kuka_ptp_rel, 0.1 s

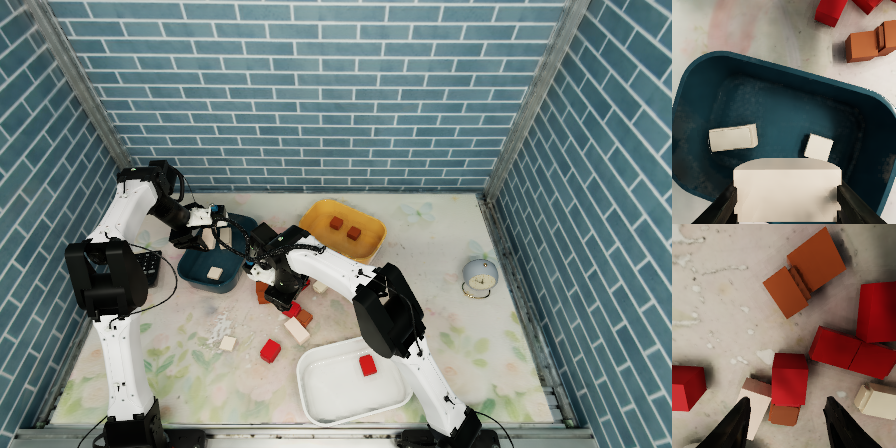R joints 48 132 116 -66 -2 -17, 318 56 70, 6 12 -99, 90 -43 0, 53. L joints 5 132 124 -78 24 91, 464 272 125, 9 -41 -91, -100 -5 -8, 62. Camera -133 -62 901, 64 -1 -77, 0 -100 1

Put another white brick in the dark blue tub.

R: PTP_REL {A1 -0.03, A2 0.14, A3 0.32, A4 -0.22, A5 -0.19, A6 -0.15}
R: GRIP(53.7)
L: PTP_REL {A1 -0.95, A2 1.88, A3 -1.03, A4 1.65, A5 -0.14, A6 0.34}
L: GRIP(47.7)
